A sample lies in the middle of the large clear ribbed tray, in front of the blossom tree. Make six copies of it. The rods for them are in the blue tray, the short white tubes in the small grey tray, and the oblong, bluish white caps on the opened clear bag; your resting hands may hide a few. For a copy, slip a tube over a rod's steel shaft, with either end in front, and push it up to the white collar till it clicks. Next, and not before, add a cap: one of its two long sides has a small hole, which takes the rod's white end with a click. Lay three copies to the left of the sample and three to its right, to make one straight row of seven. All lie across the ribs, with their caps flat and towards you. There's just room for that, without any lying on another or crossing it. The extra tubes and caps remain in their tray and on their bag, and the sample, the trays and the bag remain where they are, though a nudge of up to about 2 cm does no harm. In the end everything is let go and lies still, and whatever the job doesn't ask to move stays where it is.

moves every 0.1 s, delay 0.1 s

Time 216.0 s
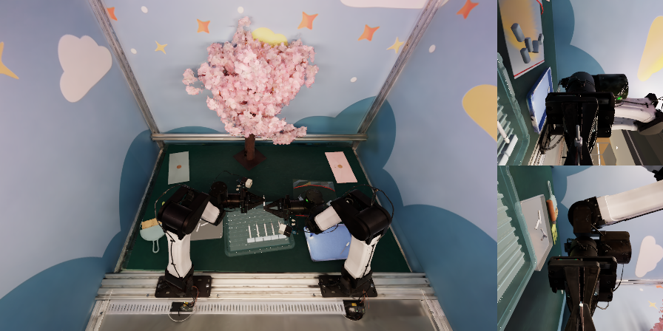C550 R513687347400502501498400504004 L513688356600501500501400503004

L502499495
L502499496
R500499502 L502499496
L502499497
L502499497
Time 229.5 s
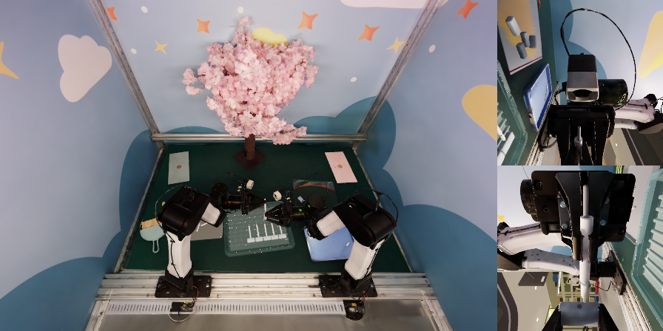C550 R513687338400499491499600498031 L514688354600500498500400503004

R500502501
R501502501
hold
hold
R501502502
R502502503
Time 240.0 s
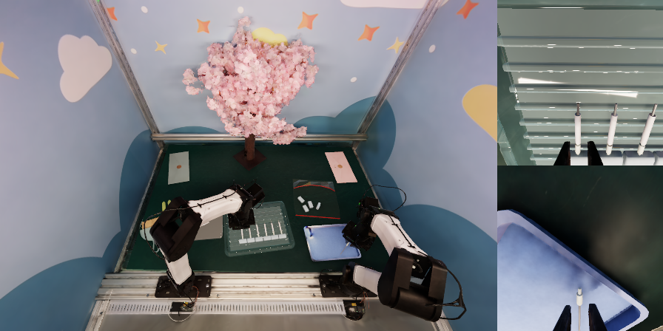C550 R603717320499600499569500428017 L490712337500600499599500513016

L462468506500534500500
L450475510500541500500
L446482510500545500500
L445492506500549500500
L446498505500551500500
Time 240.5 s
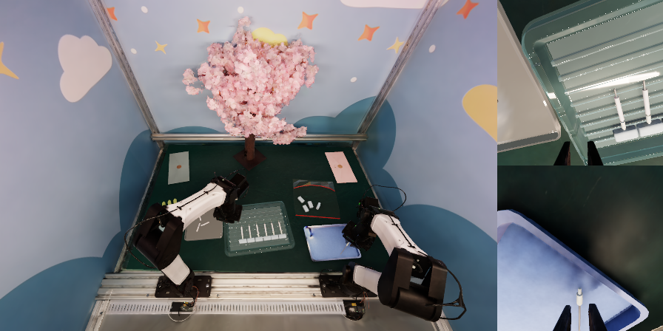C550 R603717320499600499569500428017 L478704340500600499598500481016

L448503507501552499500
L451504510502553498500
L459507512503549498500
L466508512504546497500
L478509511504538497500
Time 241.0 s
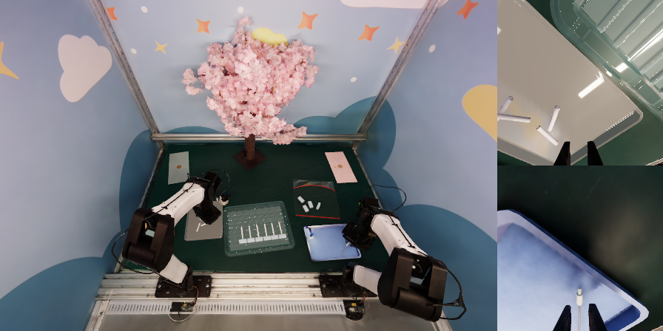C550 R603717320499600499569500428017 L456708341499600495575497434016

L485509510505531498500
L494511509505521498500
L497515508504513498500
L498513507503507499500
L499510507503504499500
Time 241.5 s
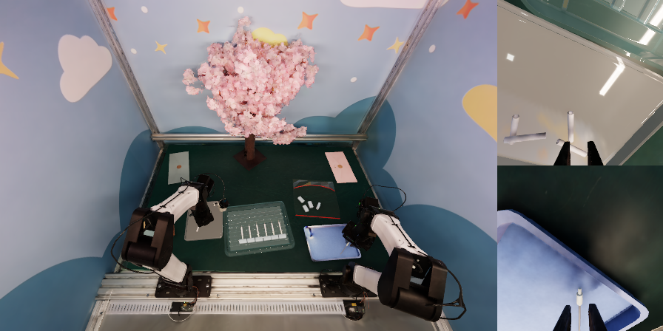C550 R603717320499600499569500428017 L450714342499600496548498413016

L499504507503502499500
L499500507503502498500
L499499505
L499499504
L499499503
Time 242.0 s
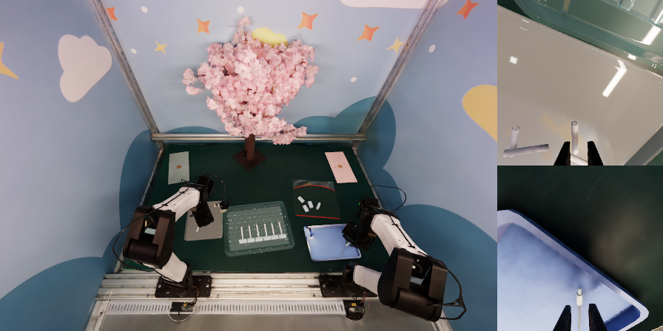C550 R603717320499600499569500428017 L450716344499600498546499411016

L499499502
L499499502
hold
L502499501
L502499500
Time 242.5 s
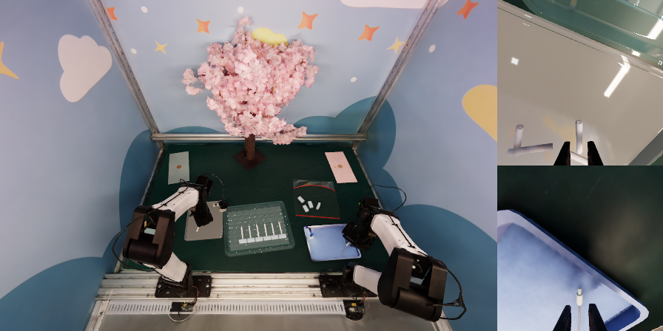C550 R603717320499600499569500428017 L449716344499600499546499411016

L502499500
hold
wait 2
R500503501 L501502501
R500506502 L502505502500499500500
R500507502 L503506502
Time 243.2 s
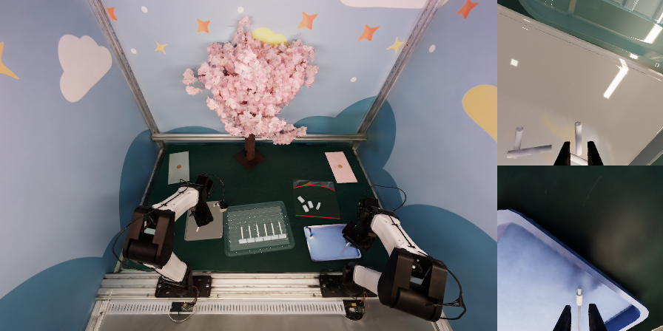C550 R602717320499600499569500428017 L450716344500600499546499411016

R500508503 L502509501
R501509504 L501511500
R501509503 L500511499
R500508503 L500509498
R500505503 L500506499
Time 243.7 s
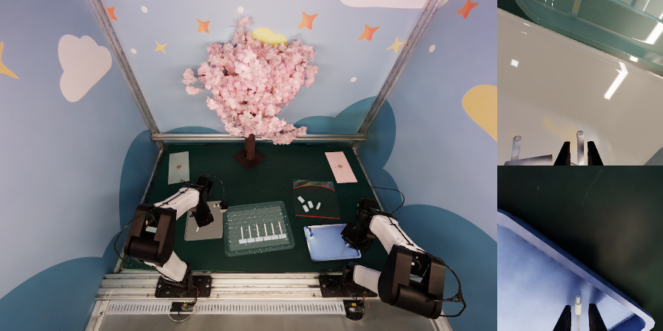C550 R602719320499600499569500428017 L450719345500600499546499411016

R501503503 L501505499
R501502503 L501503500
R500502503 L500503499
R500502503 L500503499
R500502502 L500503498
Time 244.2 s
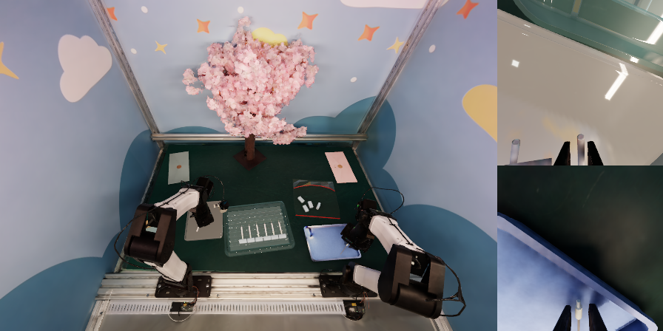C550 R602720320499600499569500428017 L450719345500600500546500411016

L500503499
L500502499
hold
hold
hold
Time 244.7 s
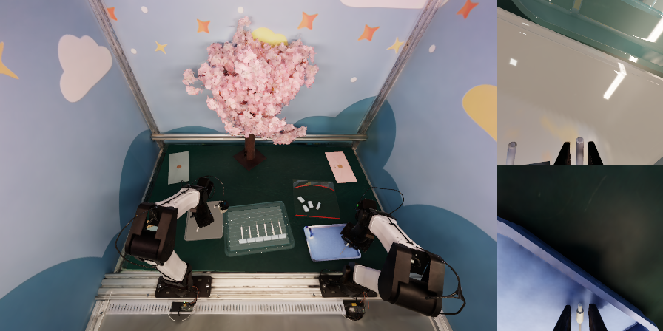C550 R603720320499600500569500428017 L450720345500600499547499412016

R500500500499500500488 L500500500500500501489
R500500500499500500488 L500500500500500501489
R500500499499500500495
hold
R500490499 L500490500
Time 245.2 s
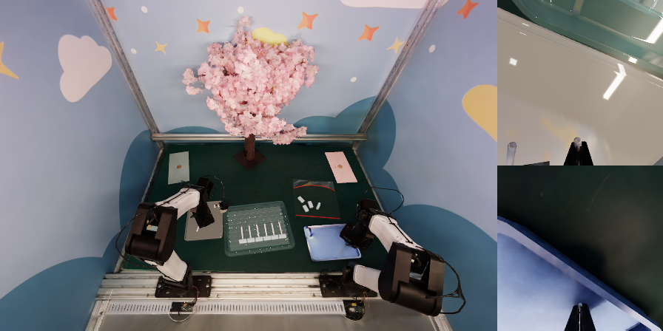C550 R602721321498600500569501428004 L450720345500600499547499412004

R500480499 L500480500
R496473501502492502500 L502475501500498497500
R493469506507484504500 L504471505502495493500
R480469511514469508500 L513468511502490486500
R468471513518456511500 L521467514501486480500
R458473517523448513500 L528467519499484476500
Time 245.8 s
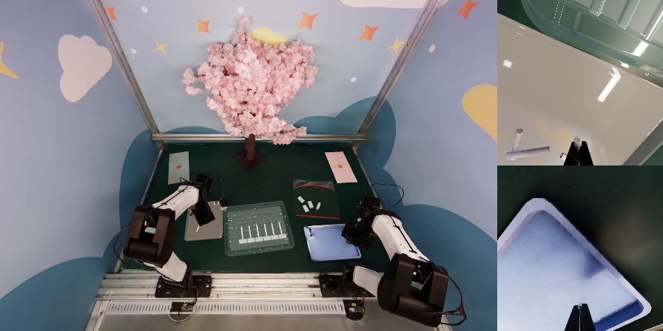C550 R601714321496600503576505435004 L451715345504600497549496413004

R453474520526445513500 L532470519498483474500
R451476522529444513500 L535474518495483473500
R450478522532444512500 L536478517493483473500
R450480522535445512500 L538479519492483473500
R450481522537446511500 L538477521492483472500
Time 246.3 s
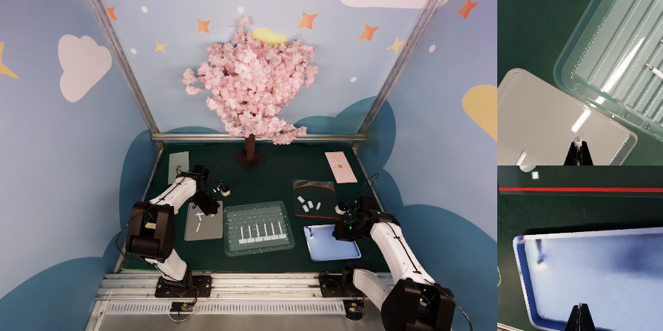C550 R583707327471593520596529505004 L463706352534594498562475426004

R449481523540447511500 L538476523492483472500
R449480524543448511500 L539476525493483472500
R449479525547450511500 L539476527492484472500
R450477525549452511500 L539475528492485471500
R449475525552454511500 L540474530492486471500
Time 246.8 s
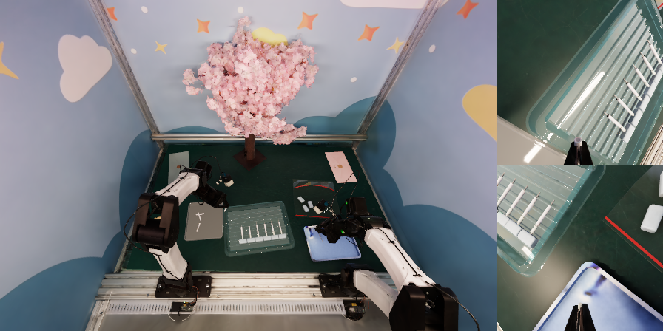C550 R565705332444578528568523570004 L475703358560580495565447445004

R449473525554455511500 L540473529492487471500
R450472525557457511500 L541472529491488471500
R450470525559459512500 L542472529490489470500
R451469524561461513500 L542472529490490470500
R450466523563463514500 L542471529490491470500
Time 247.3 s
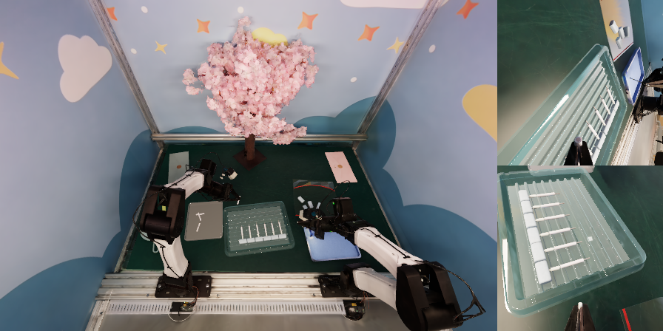C550 R547703338421555528522483596004 L488699366581558496554422467004

R451464522566465515500 L541471527489493470500
R451461520568467516500 L540474524488494470500
R452459518570469517500 L539475523487495470500
R453456516571471518500 L538474523488496470500
R457453515568475518500 L535470521491498472500
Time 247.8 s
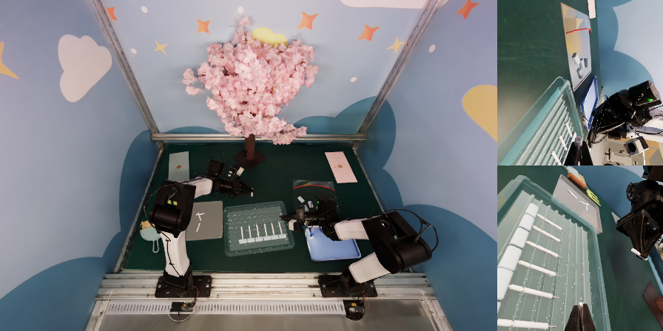C550 R531702344407532518493435576004 L501697373594533499532406488004

R462451514565479519500 L532467519493499474500
R471455508554484517500 L526467511496500477500
R479463503544488514500 L520469504499500480500
R485470500531492510500 L511471493502501486500
R488475500521495507500 L504473488506501490500
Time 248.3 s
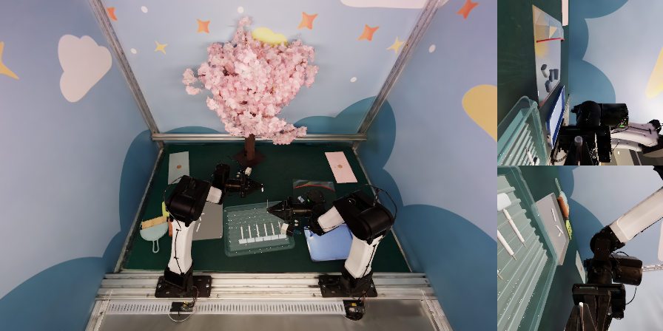C550 R516693348400507505494402520004 L513695377600507499507401508004

R492481501514498505500 L500476489508500494500
R494485502510499503500 L500479491508500495500
R497488503508500503500 L500479495509500496500
R498488504507500503500 L500477499510499496500
R498489504507500503500 L500477501510499497500
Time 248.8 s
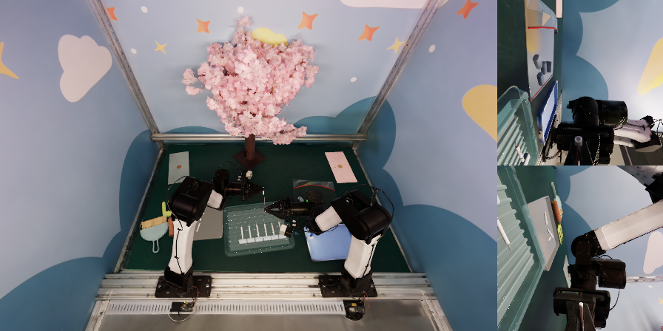C550 R514690347400504502496401510004 L513695373600503498503401512004

R498489505507500503500 L500477501510499497500
R498489505506500502500 L500477502510499497500
R499491504505500502500 L500478502510499497500
R500494502503500501500 L500481502509499497500
R500496500 L500488501507500498500
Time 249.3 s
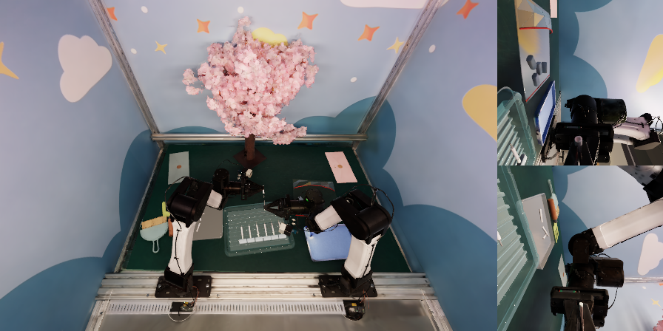C550 R513688348400502502498400506004 L513691373600502498502400508004

R500497500 L500495501504500499500
R500497500
R500497500
R500497500
R500498500
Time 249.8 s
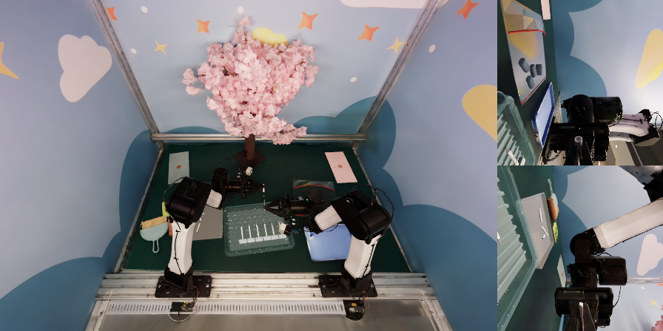C550 R513688348400502502498400505004 L513689373600500498500400503004

R500498500
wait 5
L501500498
L502500495
L502500494
L502500491500502500500
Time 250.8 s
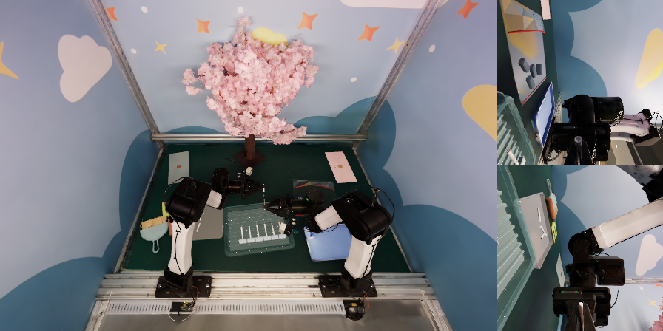C550 R513687348400502502498400505004 L513689373600500498500400503004

L501500489500503500500
L500500490500503500500
L499500492
L500499493
L500499493
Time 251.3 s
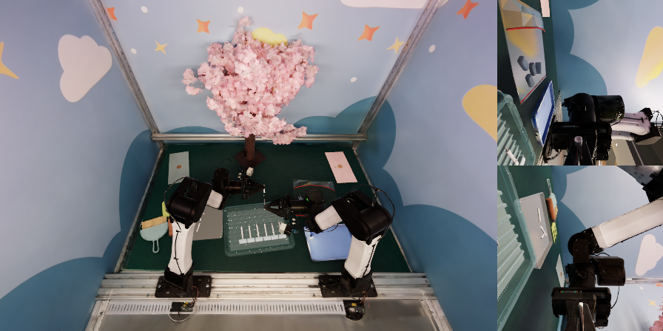C550 R513687348400502502498400505004 L514689372600500497500400503004

L499499493
L499500493
L500500494
L500500496
hold
hold
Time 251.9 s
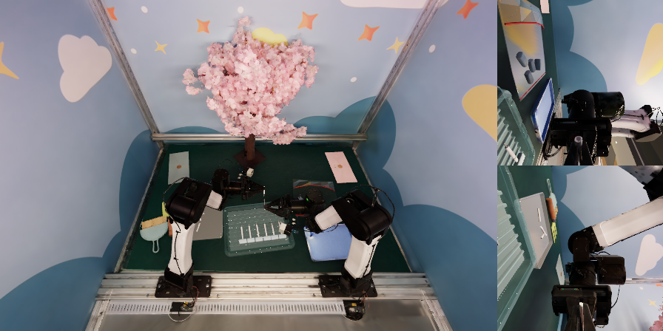C550 R513687348400502502498400505004 L514689371600500496500400503004

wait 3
L500500501497500500500
L500500501495500500500
L500500498495502500500
L500500494497504500500
L499501492498506500500
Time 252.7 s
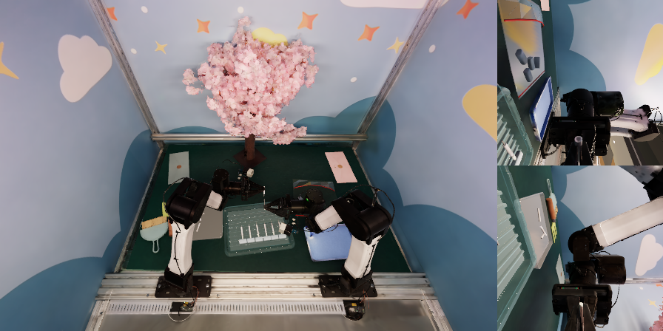C550 R513687348400502502498400505004 L514689370600500495500400505004

L499501493498505500500
L500501495498503500500
L500501497498502500500
L500501497
L500501497
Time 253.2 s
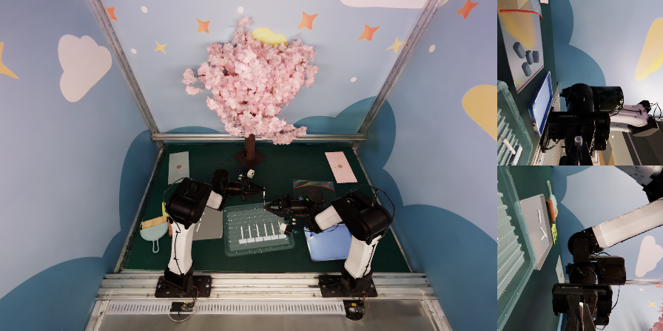C550 R513687347400502501498400504004 L514688369600500492500400505004

L500501497
L500501498
L500501498
L500501498
L500502498
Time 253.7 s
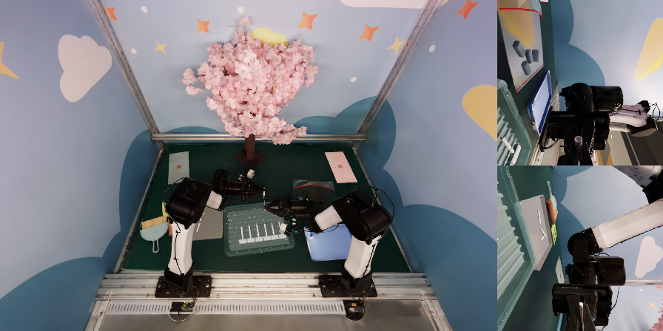C550 R513687347400502501498400504004 L514688368600500491500400506004

L500501498
L500502499
L500502499
L500502499
L500502497503503500500
R501501502 L500502494506504500500
R501501502 L500502495506504500500
L500502496505503500500
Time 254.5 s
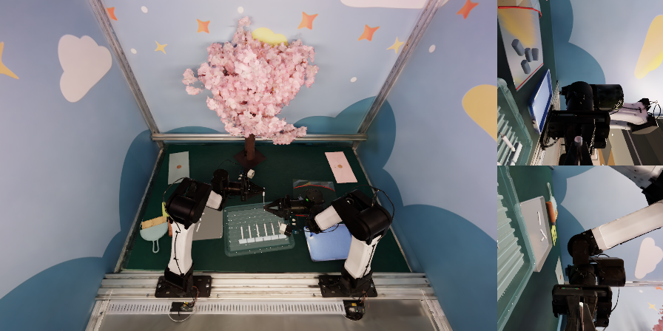C550 R513687347400502500498400504004 L513688368600500490500400504004

L501502497503502500500
L501502497
L501502497
L501502499
L501502500
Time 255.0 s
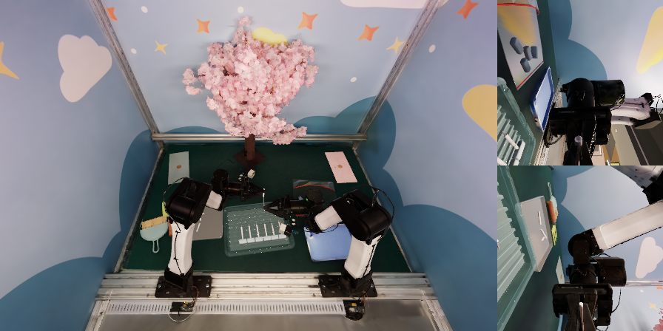C550 R513687347400502500498400504004 L513688367599500488500400501004

L501502500
L501502500
hold
hold
hold
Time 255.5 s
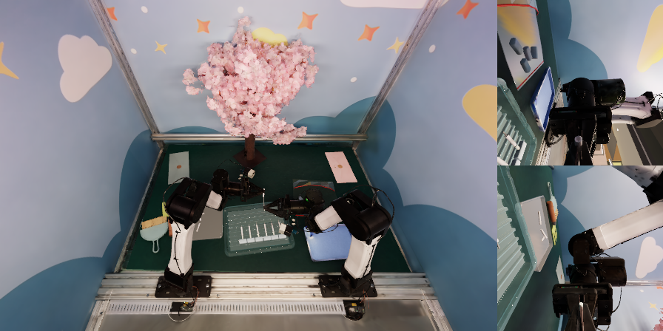C550 R513687347400502501498400505004 L513688367599500487500400499004

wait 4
L500500499497493501500
L500499496496486500500
L500498487497487500500
R500496499504500501500 L500493481500491499500
R500495500505500502500 L500491479502495499500
R500495500505501502500 L500491477502497499500
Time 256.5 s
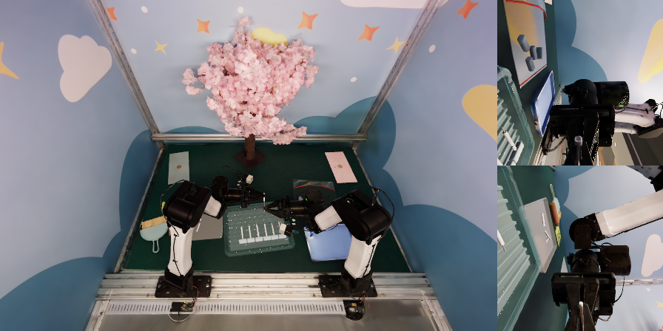C550 R513689347400503500497400509004 L513690362600501497501400505004

R500495503505502502500 L500492476
R500497506503504501500 L501494476
R500498509502505501500 L502496479501504499500
R500499510501505500500 L503497480500506500500
R500499510501505500500 L504498481500507500500
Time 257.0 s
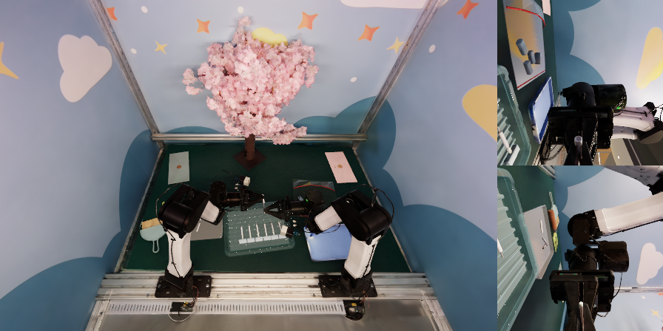C550 R513687344400502496498400505004 L512689360600500506500400502004

R500500510500505500500 L504498481500508500500
R500500509500505500500 L504499480500508500500
R500500509500505500500 L504499480499508500500
R500500508500505500500 L504499480499508500500
R500500508500505500500 L504499480499509500500
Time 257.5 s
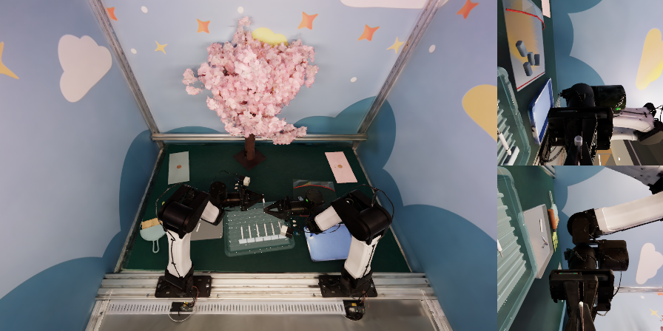C550 R513687344400502496498400505004 L512688360600500507500400502004

R500500508500505500500 L504499480499509500500
R500500508500504500500 L504499480499509500500
R500500508500504500500 L504499480499509500500
R500500508500504500500 L504499480499509500500
R500500508500504500500 L504499480499509500500
R500500508500504500500 L504499480499509500500
R500500508500504500500 L504499480499509500500
R500500508500504500500 L504499480499509500500
R500500508499504500500 L504499480499509500500
R500500508499504500500 L504499480499509500500
R500500508499504500500 L504499480499509500500
R500500508499504500500 L504499480499509500500
R500500508499504500500 L504499480499509500500
R500500508499504500500 L504499486499510501500
R500500508499504500500 L504499490499510501500
R500500508499504500500 L504499494499510500500
R500500506 L503500495499510500500
R500502503 L502501495499511500500
R500503501497500499500 L501503495498510501500
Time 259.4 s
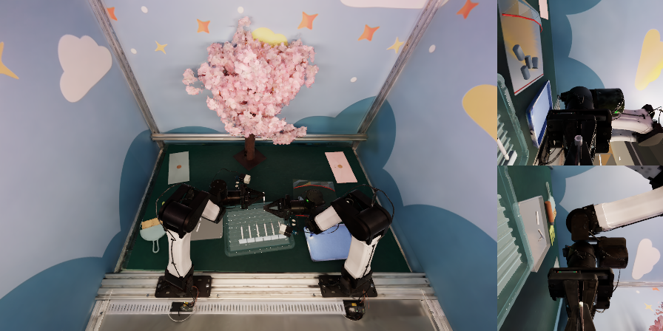C550 R513686346400501501499400502004 L513687362600500507500400501004

R500504500497499499500 L501504497498509501500
R500504498497498499500 L500504499498508501500
R500504497497498499500 L500503500499507500500
R498504487498493499500 L498504507
R497504483498491499500 L496504509
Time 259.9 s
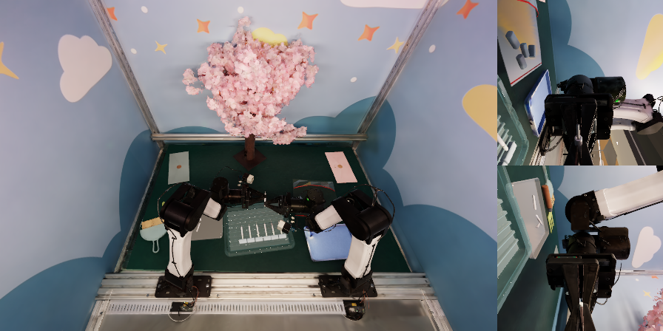C550 R513686351400501509499400503004 L514687360600500497500400501004

R497503483498491499500 L496503509
R498502484499492499500 L496502509
R498502486499493499500 L496502510
R499501487499493500500 L496501510
R499500488500494500500 L497499509
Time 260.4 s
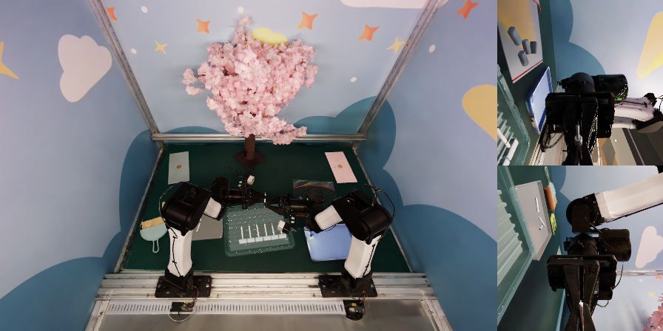C550 R513687351400502508498400505004 L514688359600500495500400503004

R499499489501494500500 L498499508501497500500
R500500490501495500500 L498499509501496500500
R500500491501496500500 L498499509501496500500
R500500492501496500500 L498499509501495500500
R500500492501496500500 L498499509501495500500
